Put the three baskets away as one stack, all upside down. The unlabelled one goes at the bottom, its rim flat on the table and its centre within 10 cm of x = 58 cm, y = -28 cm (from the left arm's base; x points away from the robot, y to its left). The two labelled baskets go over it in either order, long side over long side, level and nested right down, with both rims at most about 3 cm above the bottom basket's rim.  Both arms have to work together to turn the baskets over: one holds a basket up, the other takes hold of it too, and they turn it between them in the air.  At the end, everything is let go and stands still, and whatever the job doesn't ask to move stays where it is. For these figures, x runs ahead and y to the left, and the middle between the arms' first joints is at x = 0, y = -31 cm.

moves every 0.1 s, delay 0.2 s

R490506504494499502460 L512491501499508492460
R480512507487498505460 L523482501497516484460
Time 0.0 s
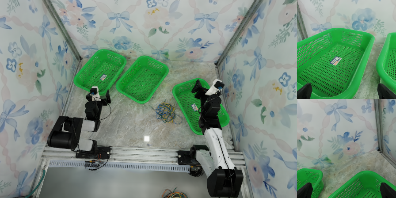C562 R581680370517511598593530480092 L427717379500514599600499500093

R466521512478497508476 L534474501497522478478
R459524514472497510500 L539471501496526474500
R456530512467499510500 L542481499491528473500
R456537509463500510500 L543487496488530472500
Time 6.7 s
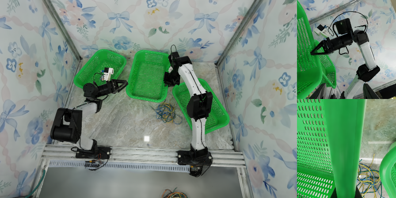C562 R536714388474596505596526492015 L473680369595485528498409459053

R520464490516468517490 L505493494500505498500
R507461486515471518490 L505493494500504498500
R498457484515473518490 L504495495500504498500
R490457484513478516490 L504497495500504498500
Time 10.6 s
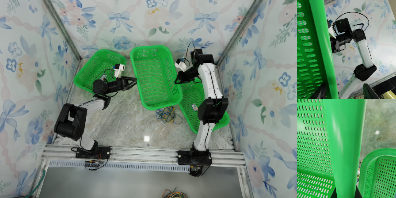C562 R546700383451587508581542540015 L488674369596481520491410457053

R496499497 L501503503
R496498497 L501501501
R496497497
R496497497
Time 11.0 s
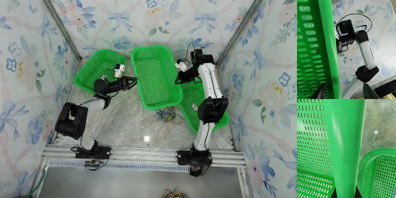C562 R546701383451587508582542539015 L488676371596482521492409458053

R496497497
R496497497 L500500500500500500460
R496497497 L500500500500500500460
R498498498 L500498499501501500466
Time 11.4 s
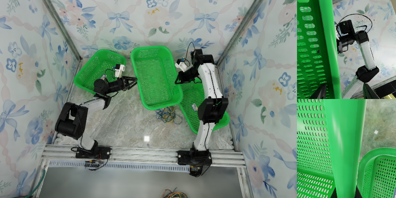C562 R546701383451587508581543540015 L488676371596482522493409459035

L500496497502501500486
L500496497502501500490
L500496497502501500490
L500496497502501500490
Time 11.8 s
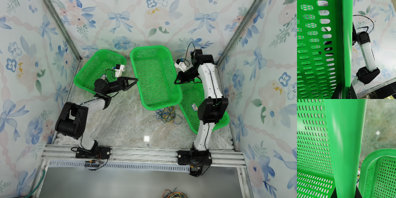C562 R545700383449586507580544541015 L488677371596483523493409460011

R495499506505499502490 L498492499506500503490
R490498513509498505490 L496488500510499506490
R482496524516496509490 L493484501517498510490
R476491531521495512490 L490479501522496512490
R473486537526494512490 L489478500527496513490
R471482540529494513490 L488478500530495513490
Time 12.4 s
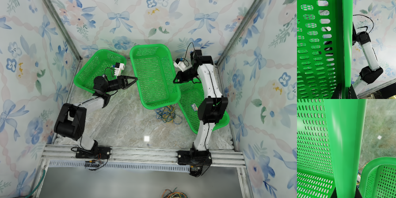C562 R542702387443581513576546546015 L487675373597488523500412453011

R471479542531494512490 L489481499532495513490
R472476542532494511490 L489483499533495512490
R473472542533494510490 L489485499534495512490
R474469540534495510490 L489486499535495511490
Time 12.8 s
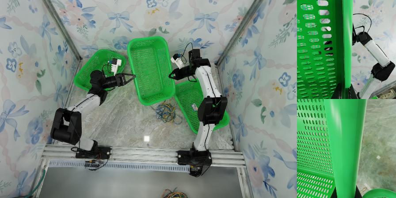C562 R535700398434569528569542560015 L484671375596493526513426434011

R475466539535495509490 L490489499536495511490
R476463538535495509490 L490491499536496510490
R476458536536495508490 L490490500537496510490
R476457535536495508490 L490491500537496509490
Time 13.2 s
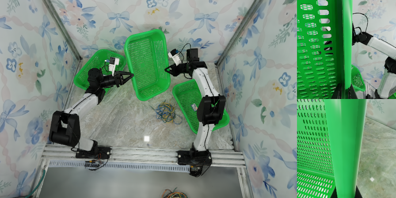C562 R529695408427554542563529572015 L481670376596494529522448417011

R476458532535495509490 L490494501537496509491
R475459530535494509490 L490496501536496509491
R476463528534494510490 L490500502535496509491
R476465526533494510490 L491503503534496510491
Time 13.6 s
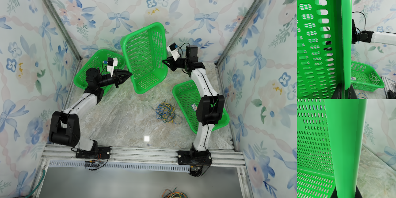C562 R525684418423535554559507580015 L479668377595492530528478407011

R478466523533495510490 L491506504534496510491
R479466521533495510490 L491507505534497510491
R481464517533496510490 L491506505534497511491
R481461515533496511490 L491505505535497511491
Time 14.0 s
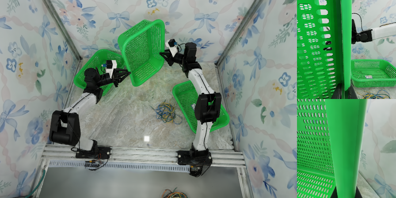C562 R520675425419514557556488582015 L477668379594490532533507406011

R483457511534496512490 L491502504535497512491
R484453509535496513490 L492499505536497513491
R487454505534497514490 L492498505535498514491
R489455502534497515490 L492497505534498515491
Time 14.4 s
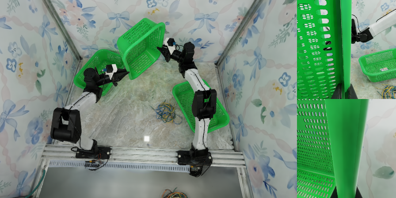C562 R516668430416493554554470579015 L475670382594490533534535413011

R491459499532497517490 L492497504532498516491
R493463497530497518490 L493497504530498517491
R495470495526497518490 L494498503526498516491
R497474493523498518490 L494497501522499516491
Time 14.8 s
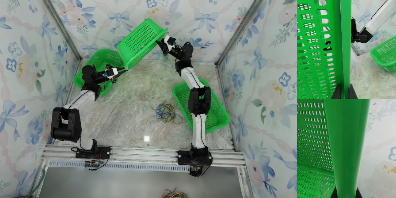C562 R513657432416468544555454570015 L473669385594491533531564430011

R498478491518498516490 L495497498517499513491
R498482491514499514490 L496497496513500511491
R498486491509499511490 L497498495508500507491
R498489493506500509490 L498500495504501504491
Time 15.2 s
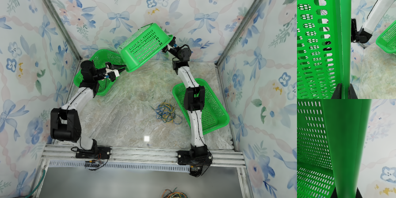C562 R513652432419453535558447562014 L472667386594497534523580444011

R497493495503500508490 L498501495
R497495496502500507490 L498502496
R497495497501499507490 L498502496
R497495498501500507490 L498502497
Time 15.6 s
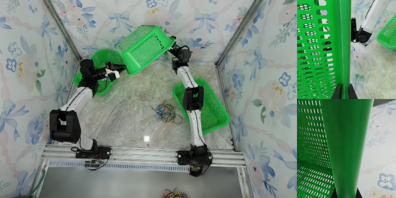C562 R513651431420450533559445559014 L472667386594498534521583448011

R498496498501500506490 L499502497
R499495498500500505490 L500501497
R500494498500500505490 L501500498
R500494498500500504490 L502500498
